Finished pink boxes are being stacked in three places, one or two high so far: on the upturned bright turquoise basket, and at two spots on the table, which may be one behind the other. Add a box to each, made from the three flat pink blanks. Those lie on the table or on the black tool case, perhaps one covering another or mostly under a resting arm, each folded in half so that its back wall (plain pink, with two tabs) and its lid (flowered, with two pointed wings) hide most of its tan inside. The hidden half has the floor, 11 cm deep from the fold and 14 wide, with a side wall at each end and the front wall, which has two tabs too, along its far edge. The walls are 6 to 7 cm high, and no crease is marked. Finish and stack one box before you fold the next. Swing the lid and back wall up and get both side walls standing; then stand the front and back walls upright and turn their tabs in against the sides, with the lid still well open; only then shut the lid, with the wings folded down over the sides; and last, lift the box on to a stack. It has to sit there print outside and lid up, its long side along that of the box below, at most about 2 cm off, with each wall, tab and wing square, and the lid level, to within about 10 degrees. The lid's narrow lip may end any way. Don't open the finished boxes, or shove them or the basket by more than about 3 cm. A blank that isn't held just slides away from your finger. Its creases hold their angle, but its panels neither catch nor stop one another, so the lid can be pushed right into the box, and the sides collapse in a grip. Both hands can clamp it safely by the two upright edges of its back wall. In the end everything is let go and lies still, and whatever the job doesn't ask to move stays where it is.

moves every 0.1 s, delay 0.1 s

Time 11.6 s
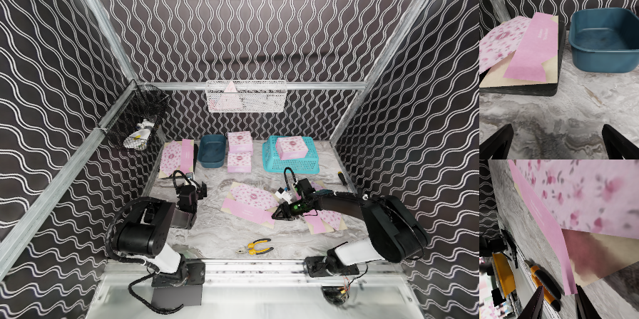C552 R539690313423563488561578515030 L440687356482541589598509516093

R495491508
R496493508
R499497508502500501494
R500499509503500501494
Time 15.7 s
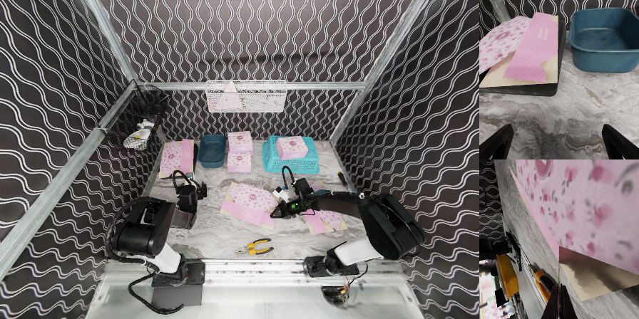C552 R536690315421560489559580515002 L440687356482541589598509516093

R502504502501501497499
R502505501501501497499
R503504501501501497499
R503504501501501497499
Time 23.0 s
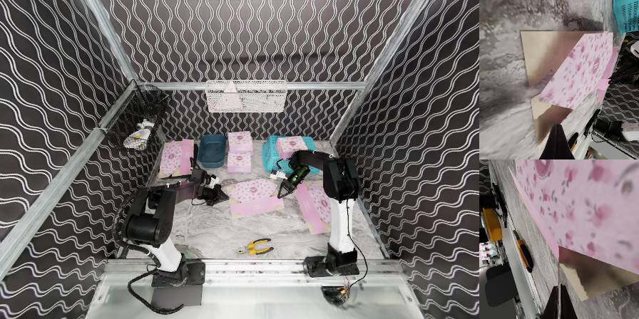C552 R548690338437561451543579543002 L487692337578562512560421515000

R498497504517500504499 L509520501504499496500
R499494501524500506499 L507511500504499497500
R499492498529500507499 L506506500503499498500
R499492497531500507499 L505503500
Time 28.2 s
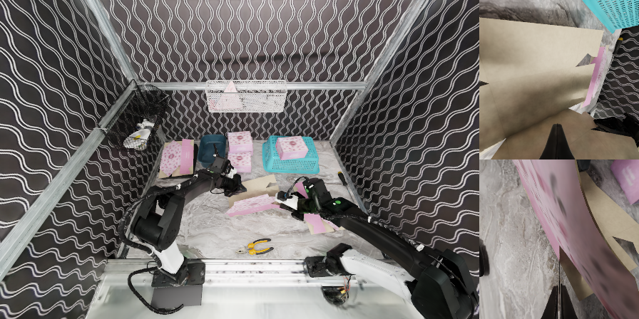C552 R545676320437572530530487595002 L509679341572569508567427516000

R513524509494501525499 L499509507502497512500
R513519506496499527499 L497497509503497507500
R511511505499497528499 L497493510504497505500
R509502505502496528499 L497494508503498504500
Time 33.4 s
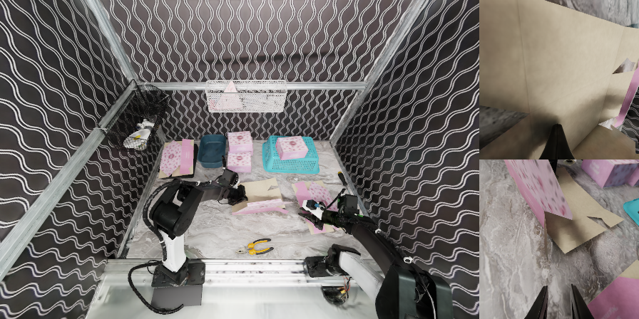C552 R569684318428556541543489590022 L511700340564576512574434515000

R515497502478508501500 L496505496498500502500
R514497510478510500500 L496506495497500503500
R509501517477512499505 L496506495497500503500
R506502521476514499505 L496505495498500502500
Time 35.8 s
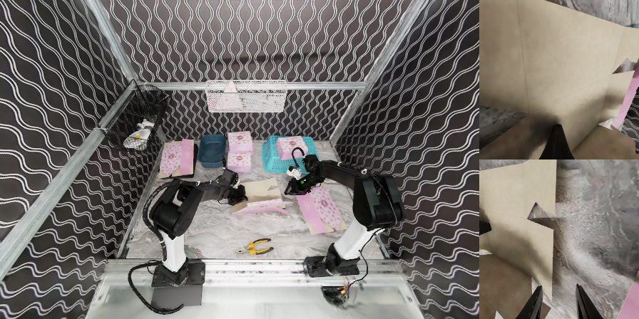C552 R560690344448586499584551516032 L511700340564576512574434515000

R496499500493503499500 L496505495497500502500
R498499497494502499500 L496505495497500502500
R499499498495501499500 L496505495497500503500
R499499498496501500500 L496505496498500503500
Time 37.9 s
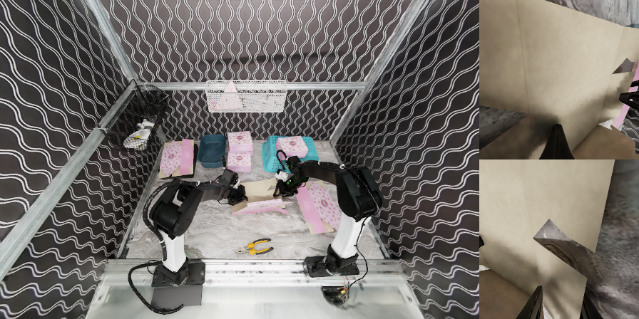C552 R548698344455589491588546512031 L511700340564575512574434515000

R495483497506502475492 L496505496498500502500
R493479500507502475495 L496505495498500503500
R492480501508503475493 L496505495497500503500
R494483500507503475495 L496505495497500502500
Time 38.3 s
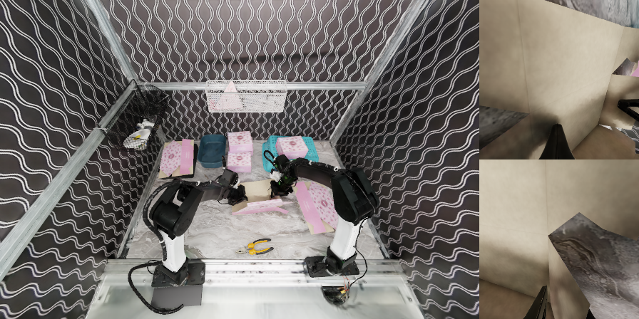C552 R543695343475597493595525516022 L511700340564575512574434515000

R499491500505504477488 L496490492498502502500
R504499501503504479491 L495476489498505502500
R510504501501504483500 L494470488498506503500
R510503501501504488492 L484462491499505502500
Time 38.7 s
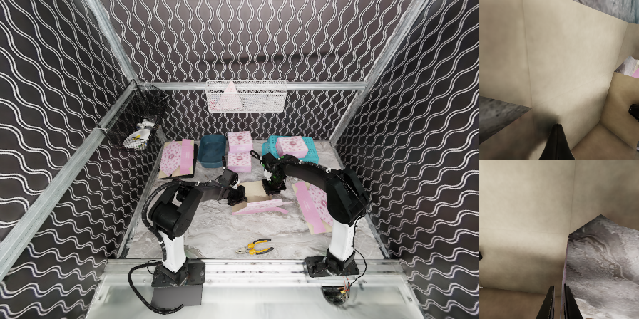C552 R538691343493600498598507517009 L510700338563577509576437516000

R507500502501503492491 L477453500503504499500
R503499502501502495500 L472445508507503496500
R502500502501501496500 L467449511509503495515
R504500501501501497500 L466456508509504494515
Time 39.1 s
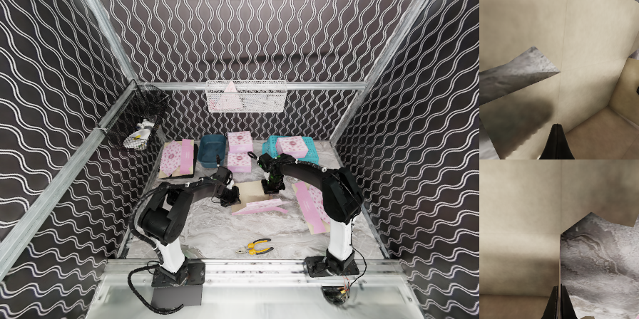C552 R538691343499600497599501514002 L500695334559581503579442519002

R505499501501501497499 L466465504508505494512
R505499501501500497499 L466472502507505498516
R504499502501500497499 L469477499507506501515
R504499502502500497499 L474480498507506502508
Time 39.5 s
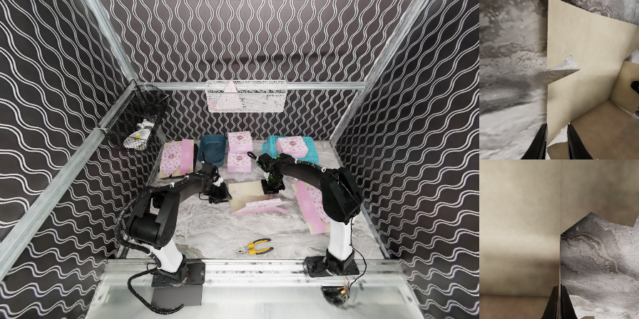C552 R538691343500600497599501514002 L487691335558581504579442520026

R504500502502500497499 L487484506508505501500
R504501502 L497488513509504500500
R504501502 L504490517509503499500
R504501501 L505492519509503498500
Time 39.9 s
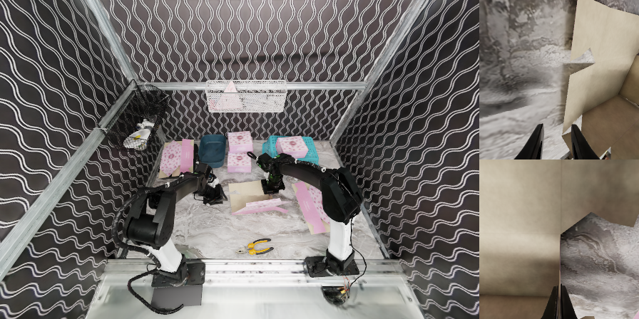C552 R538691343501600498599500514002 L482692333556583501581445519030

R503501501 L506493518509502498500
R502501500 L506491518510502498500
L507490516510502498500
L508492513509502498500
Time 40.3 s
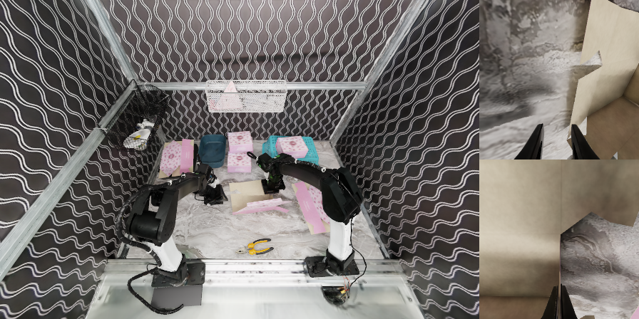C552 R539691344502600499599498514002 L483694335556583501581445518030

L507495510508501498500
L506494510507501498500
L505492511507500498500
L504489513507500498500
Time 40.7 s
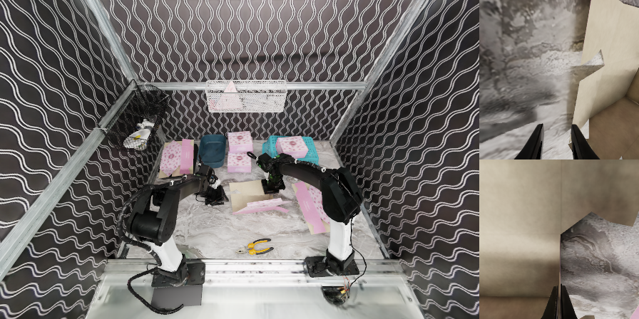C552 R539691344502600499599498514002 L483696334556583502582444516030

L504488512507500498500
L504488511506501498500
L504488511506501498500
L504488510506500498500
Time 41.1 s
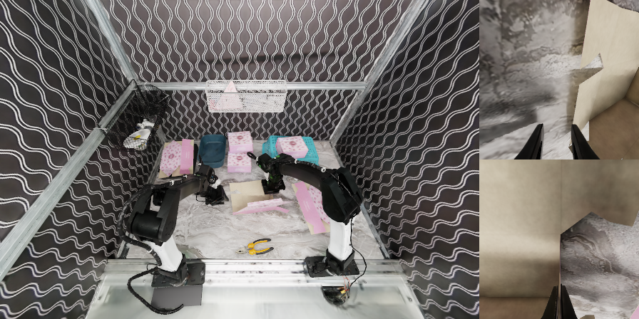C552 R539691344503600499599498514002 L484696335556583503581444516030

L504488510505500498500
L503489509505500498500
L502490507504500499500
L502491505503500499500
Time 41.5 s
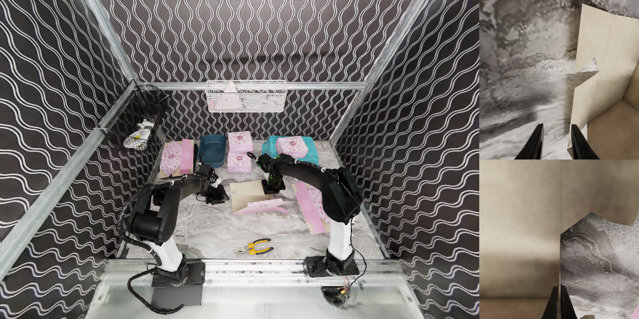C552 R539691343503600499599498514002 L484695336557582505581443514030

L501493503
L501496501
hold
L500501498
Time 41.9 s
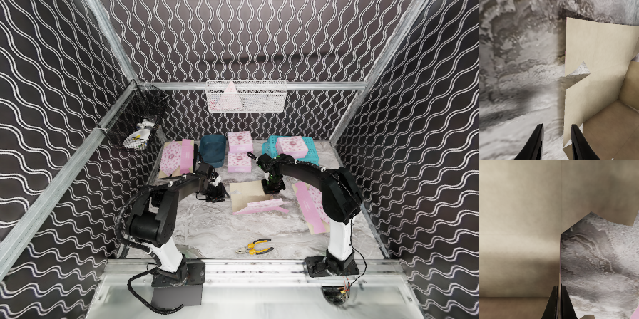C552 R539691343503600499599498514002 L485693338557582507581442512030

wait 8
L503504501
L505508503
L507510504
L506512506
L505513506
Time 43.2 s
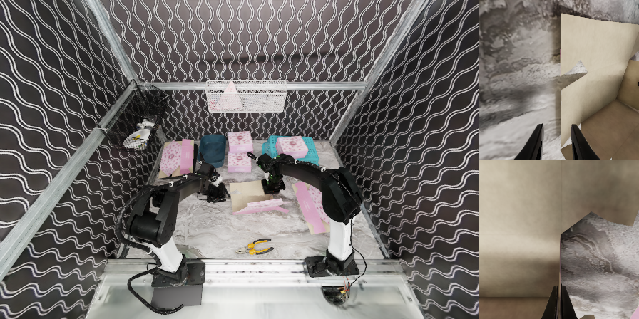C552 R539691343503600499599498514002 L486693337558581507580442512030

L504514504
L505513502
L505513501
L503514499
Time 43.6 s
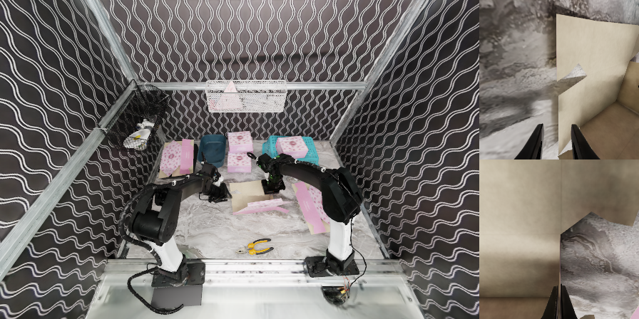C552 R539691343503600499599498514002 L488694338558581507580441512030

L500514498
L498515497
L497515497498499502500
L497515497498499502500
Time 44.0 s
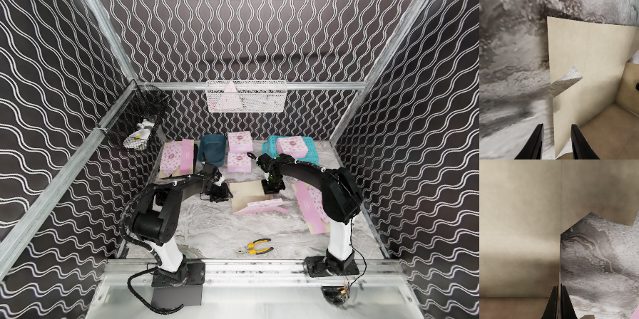C552 R539691343503600499599498514002 L489694339559580508580441511030

L497514497497499502500
L497512498
L498507499
L498503501
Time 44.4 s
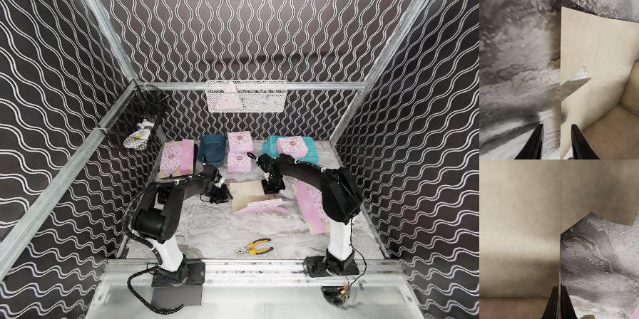C552 R539691343503600499599498514002 L489697338558581506580442513030

hold
hold
hold
L505500501
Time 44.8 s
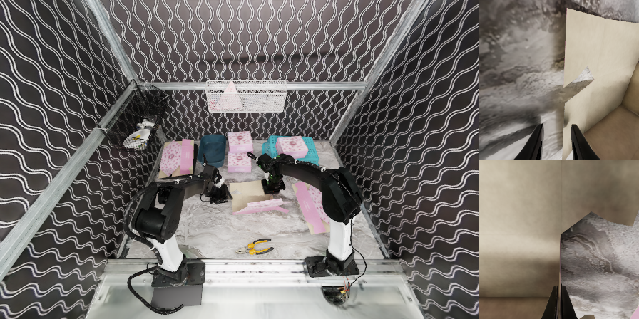C552 R539691343503600499599498514002 L488697338557582507581442513030

L511500503
L515500504
L516498505
L513496508
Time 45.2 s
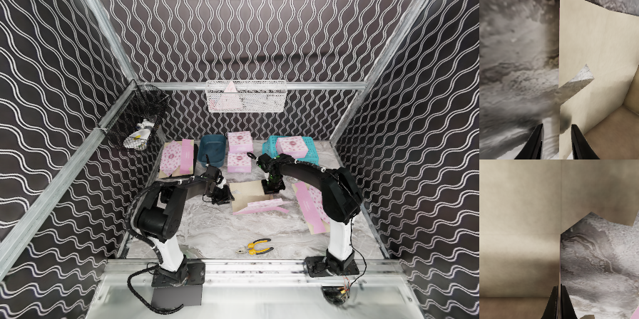C552 R539691343503600499599498514002 L491698337557582505581443513030

L511496507
L510495508
L510493508
L511491508
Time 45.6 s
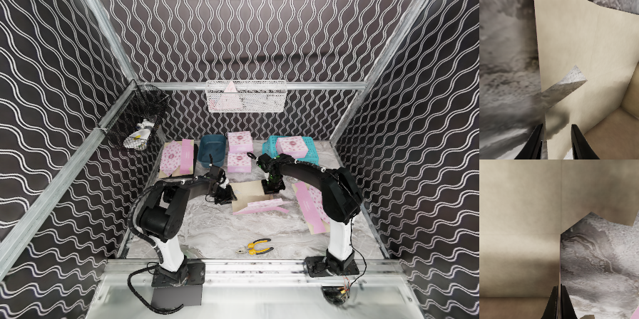C552 R539691343503600499599498514002 L494698337557582505581443513030

L511489508
L512487507
L513485507
L513482506
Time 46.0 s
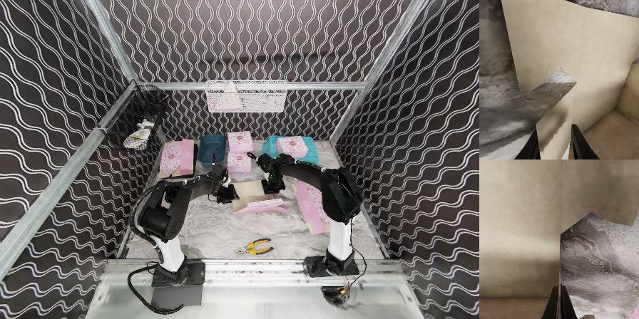C552 R539691343503600499599498514002 L497697338557582506581443513030

L513480506
L512481506
L512481506
L511482506
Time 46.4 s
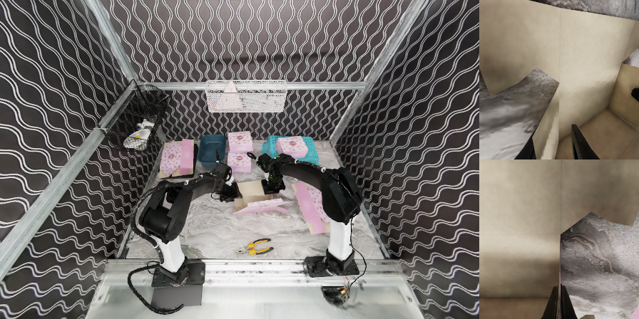C552 R539691343503600499599498514002 L501694339557582505581443513030

L511483506
L510484506
L510484505
L509485505
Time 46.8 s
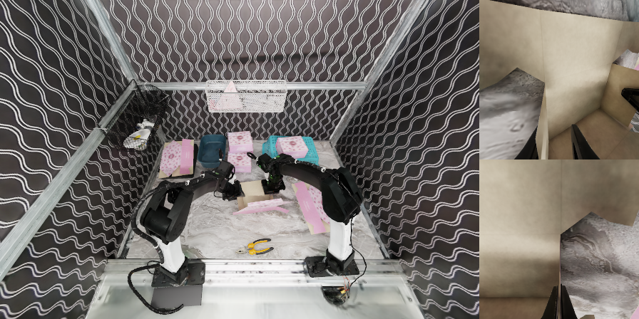C552 R539691343503600499599498514002 L504691339557582506581443513030

L510485505
L509486505
L508487505
L506489505
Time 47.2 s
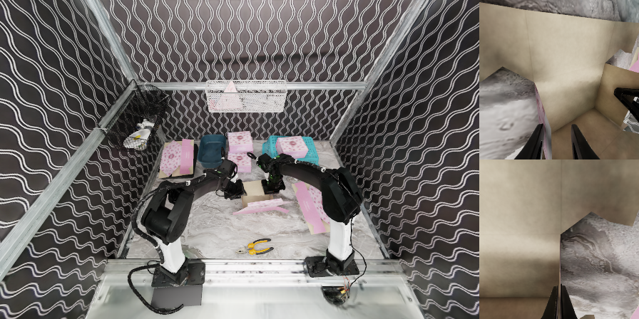C552 R539691343503600499599498514002 L507689340557582506581443513030

L505490505
L492483499
L480475494
L472469490
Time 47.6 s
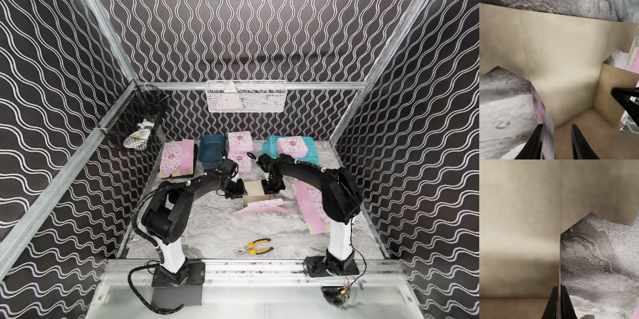C552 R539691343503600499599498514002 L507688339556583505581444514030

R502496485498503500499 L474468497506507497500
R503493471496505500499 L481475503508514496500
R504492467496505500499 L490485504507517496500
R503490462493507500499 L494487505508518496500
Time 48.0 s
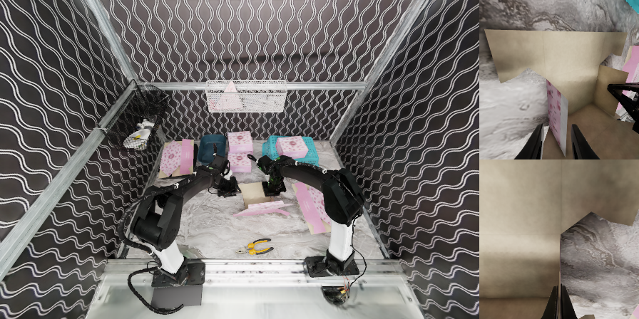C552 R540691338503600497599497512002 L498682340557582506582443508030

R503491459490509499499 L494490505508519496500
R505493453487510498499 L492491505509520496500
R506493452482510498499 L490491507510522495500
R506492454478510498499 L488491508512525495500
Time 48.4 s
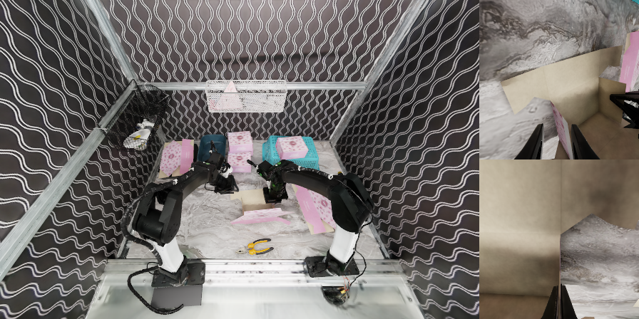C552 R539689328502599489600498507002 L496681342559581503581442493030

R506493468475509498499 L499490508512527494500
R506494479473507498499 L510491507513528494500
R504498493474505498499 L519491503513529493505
R504503501475503498499 L522491501513529493505
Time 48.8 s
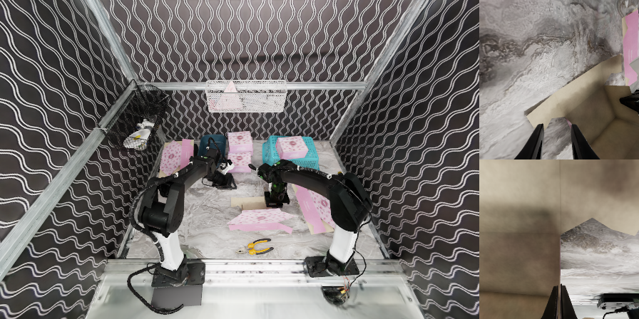C552 R539687320500594467600499499002 L494682346561579497574442466032

R504504501482500498499 L524491499513529493500
R503502499487499498499 L524491499513529493500
R502499497500499498499 L523493497512528493500
R501498497510499498499 L523495495512528493500
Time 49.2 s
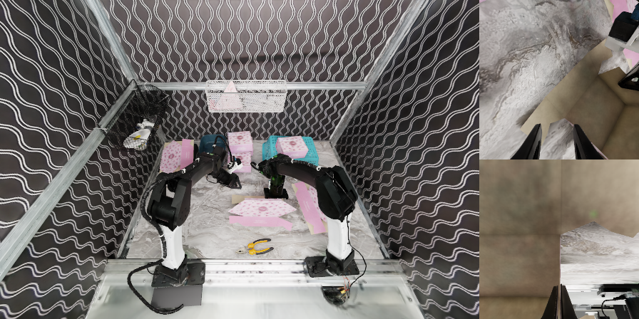C552 R540688322500590457600499498002 L500682347562578491562445444034

R501500495518499498499 L523496493511528493500
R500501494524500499499 L523496493512528493500
R499503496527501499499 L522496493512528493500
R499505500528503500499 L522496493512528493500
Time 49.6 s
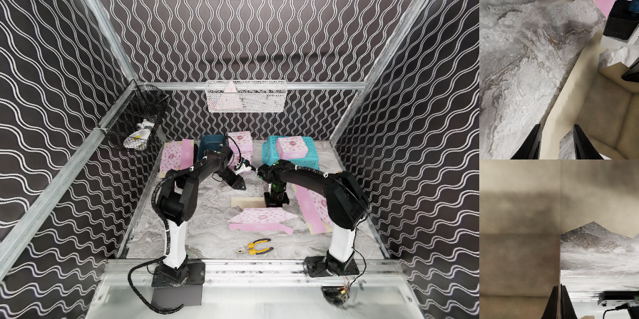C552 R540688318501596471600499501002 L506683347561578485543451424034

R499507502523503500499 L522496493511528493505
R500508503519504500499 L522497493511528493505
R501507505514504500499 L521497492510527493500
R501505505511504499499 L519497491510526493500
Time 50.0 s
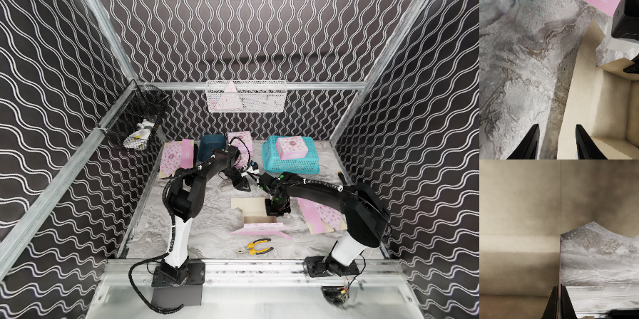C552 R540690314501600490600499501002 L512685346559578478520460411039

R501502506508503499499 L514496492507520494500
R501500506506502499499 L508498493502513496500
R502500504504502499499 L504501495498508498500
R503499503503502499499 L502503496495505499500
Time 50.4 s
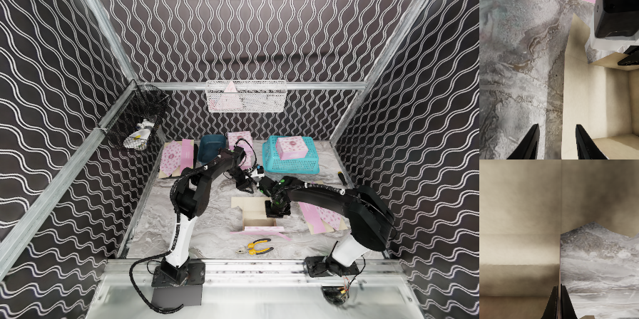C552 R540691315501600496600499499002 L516686345557578474503466406039

R503499502 L502504495494504499500
R503499502 L502504494494503499500
R503499502 L502503494494503499500
R502500501 L503500495495502499500
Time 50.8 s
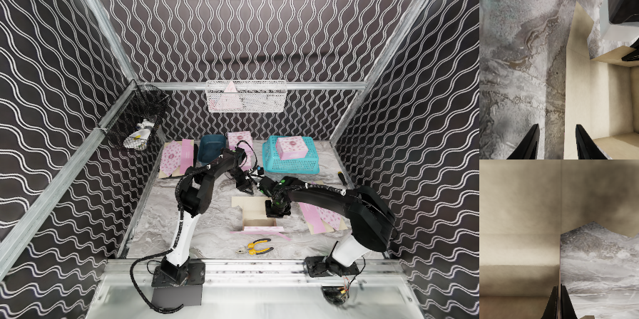C552 R540691315501600497600499498002 L516689345555578470502463407039

R502500501 L503497496496502498500
L503495495496502498500
L503494496497502498500
L503494496497502498500
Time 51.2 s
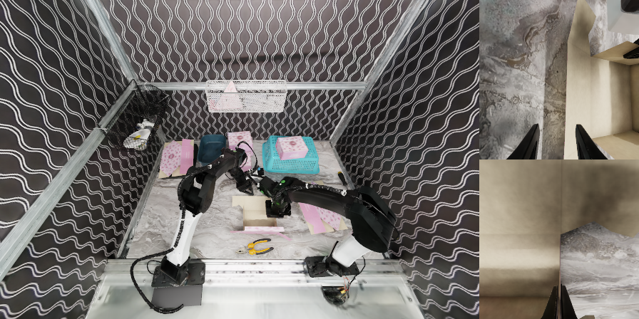C552 R540691315502600498600498498002 L516690345554578468502461408039

L503495495497502498500
L503495495498501497500
L502496496498501497500
L502497497
